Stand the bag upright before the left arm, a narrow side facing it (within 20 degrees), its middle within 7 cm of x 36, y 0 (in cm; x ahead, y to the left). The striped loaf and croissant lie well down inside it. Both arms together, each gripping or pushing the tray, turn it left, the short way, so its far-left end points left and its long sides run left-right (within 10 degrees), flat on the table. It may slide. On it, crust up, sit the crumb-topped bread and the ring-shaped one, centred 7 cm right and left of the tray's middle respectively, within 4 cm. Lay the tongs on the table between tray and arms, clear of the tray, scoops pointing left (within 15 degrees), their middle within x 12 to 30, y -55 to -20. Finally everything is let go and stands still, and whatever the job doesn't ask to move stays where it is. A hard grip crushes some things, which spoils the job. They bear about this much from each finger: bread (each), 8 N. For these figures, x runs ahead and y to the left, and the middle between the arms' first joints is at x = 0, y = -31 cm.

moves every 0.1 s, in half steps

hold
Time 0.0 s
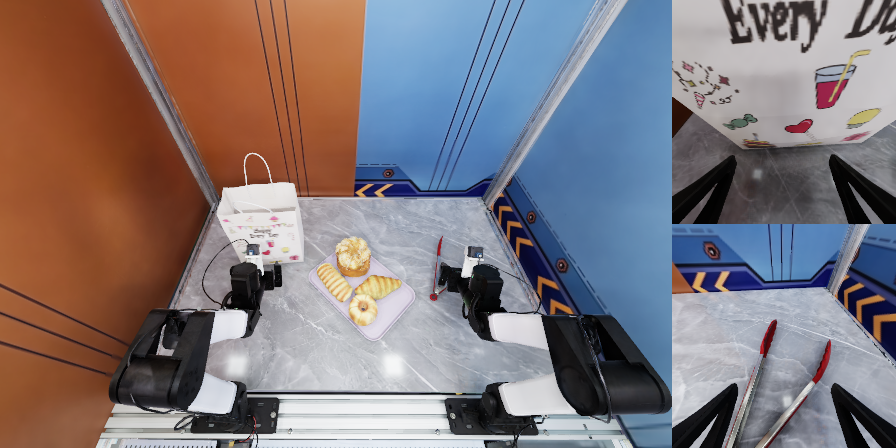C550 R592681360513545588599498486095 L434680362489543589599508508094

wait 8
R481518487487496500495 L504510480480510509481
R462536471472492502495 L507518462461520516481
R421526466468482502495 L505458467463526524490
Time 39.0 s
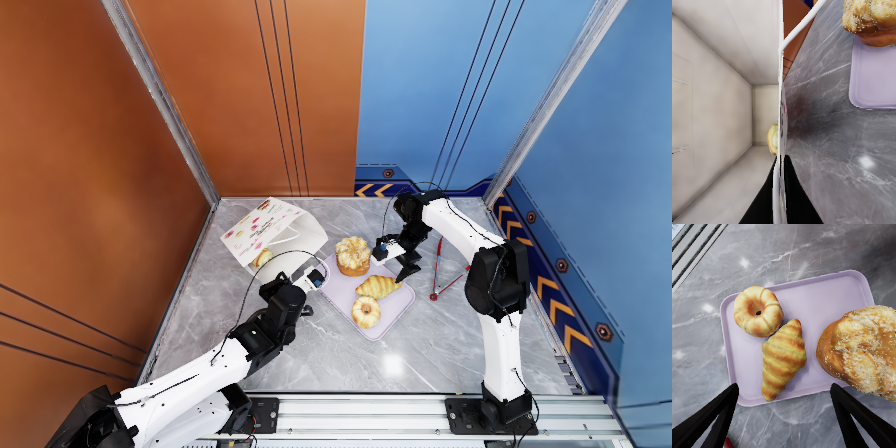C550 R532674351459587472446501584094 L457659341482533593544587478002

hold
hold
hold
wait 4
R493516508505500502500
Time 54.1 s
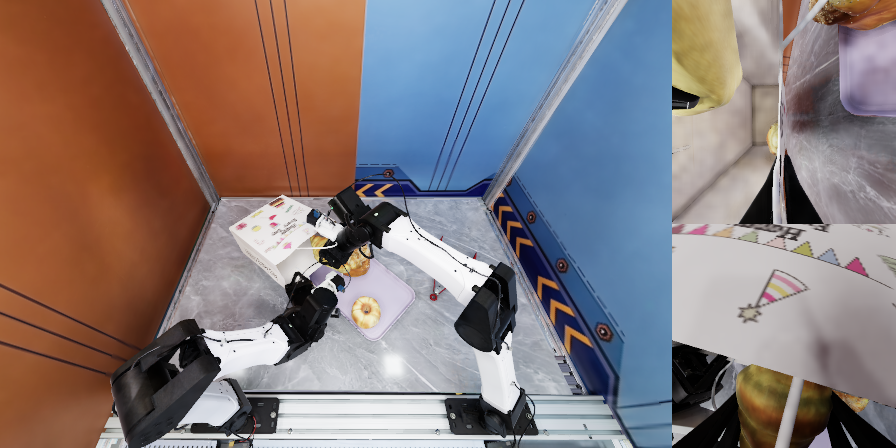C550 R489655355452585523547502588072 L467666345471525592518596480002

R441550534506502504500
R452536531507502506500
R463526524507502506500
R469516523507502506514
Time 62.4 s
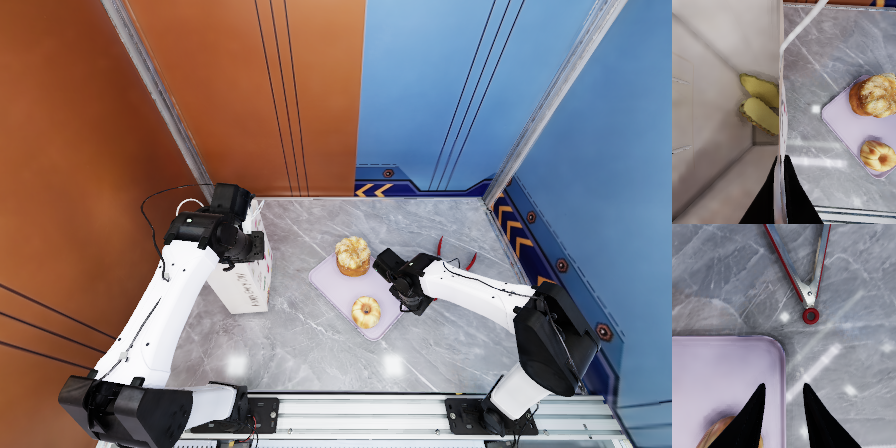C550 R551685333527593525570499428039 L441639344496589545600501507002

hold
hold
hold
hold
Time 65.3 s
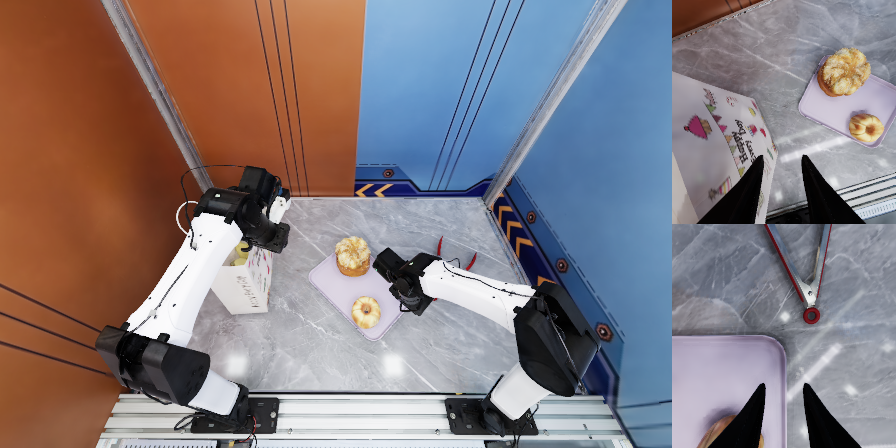C550 R551685333527593525570499428039 L458640352511592537594503465037

L560576549500536500500
L554556550505532497500
L556550555513532494500
L561560560515536495500
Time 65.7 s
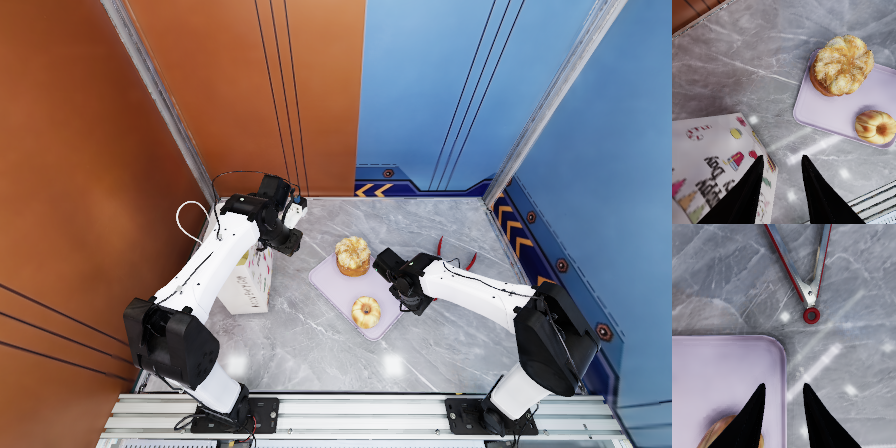C550 R551685333527593525570499428039 L464651358516592535587503451037

L567598559509540496500
L571626558505540497500
L564640548501538497500
L560642539499534498500
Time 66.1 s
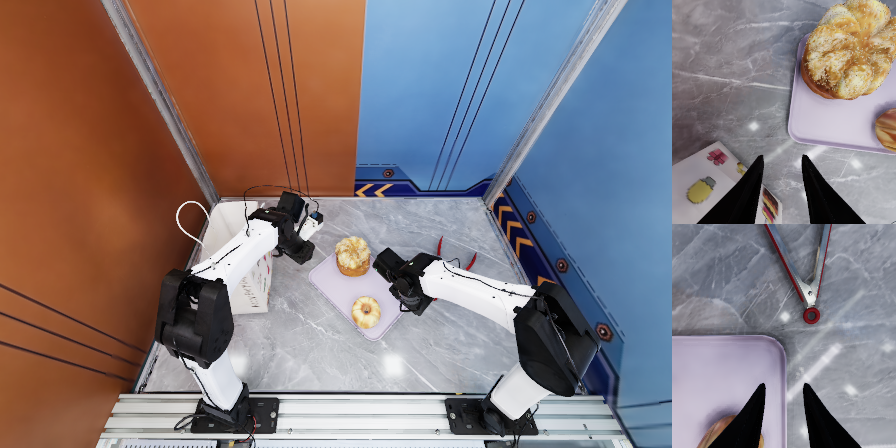C550 R551685333527593525570499428039 L472672363521594528577502437037

L549610530499528498500
L540586525498522496500
L531544519502514495500
L524520513505508496500
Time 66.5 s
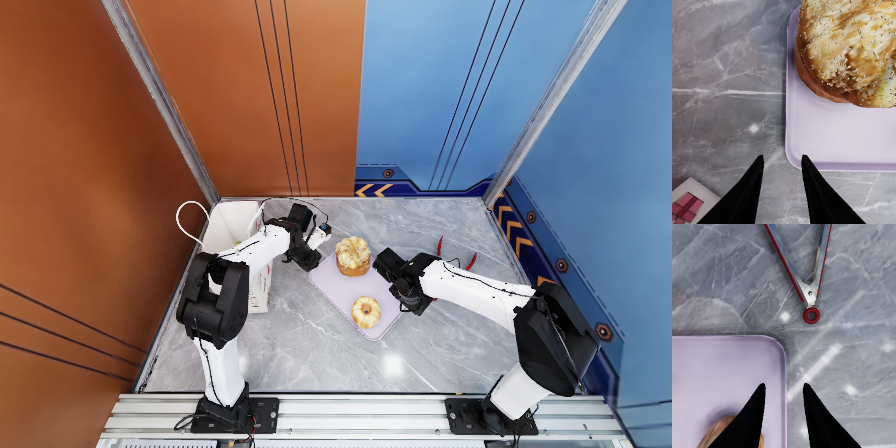C550 R551685333527593525570499428039 L475685366523594524571500430037

L519508507503506497500
L517506503
L515506500
L515506500
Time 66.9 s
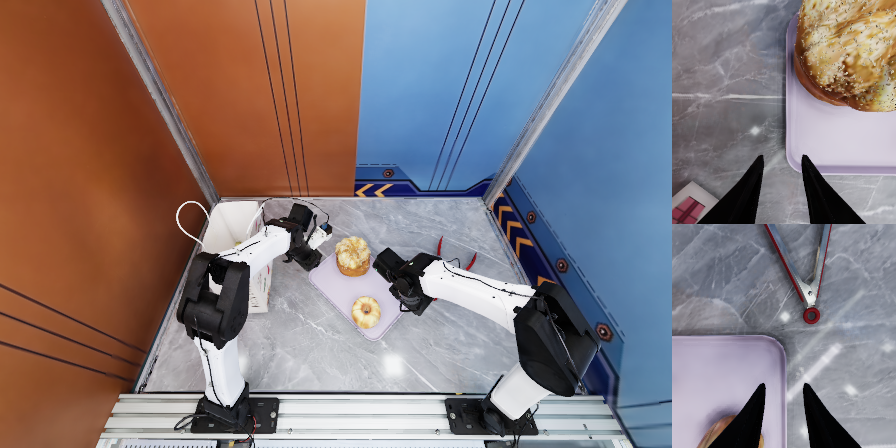C550 R551685333527593525570499428039 L476685367524594525571501429037

L513506500
L507506501
L503504503
L502498504
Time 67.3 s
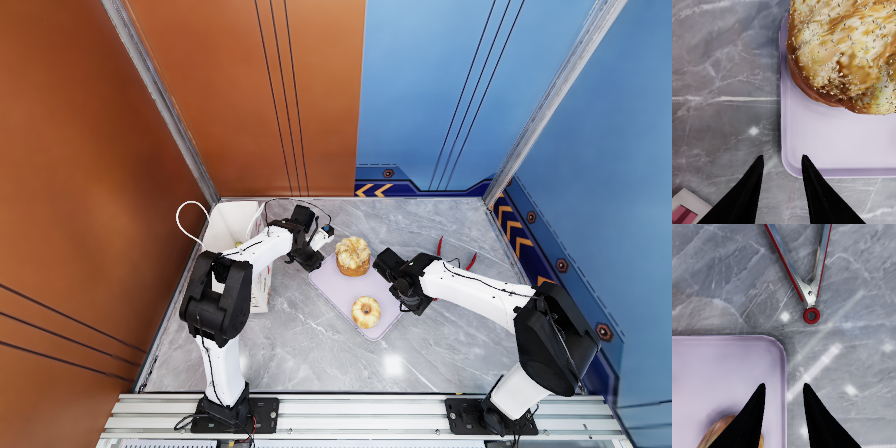C550 R551685333527593525570499428039 L477686366525594524570500428037

L500496504
L500496504
L500496504
L500496504
L500496504
L499496503
hold
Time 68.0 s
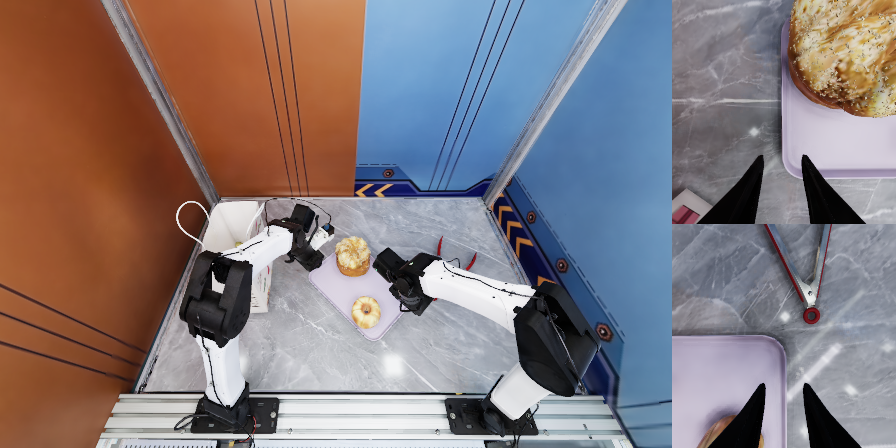C550 R551685333527593525570499428039 L478686367525594524570500428037

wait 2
R497514508503498501500 L505512506502498499500
R494528516506498504500 L509524516504498498500
R499542512503498501500 L511540515
R508556503 L510552508500498500500
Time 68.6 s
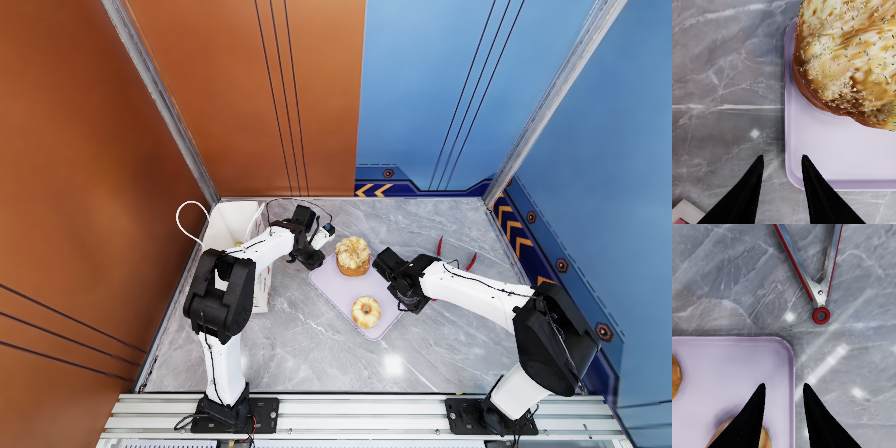C550 R549686335524593528570504428039 L479689369526593526569501428037

R514556498495500494500 L507546501
R514554496493500494500 L504538494
R512546497493500494500 L500532491
R511544495495498494500 L500528491
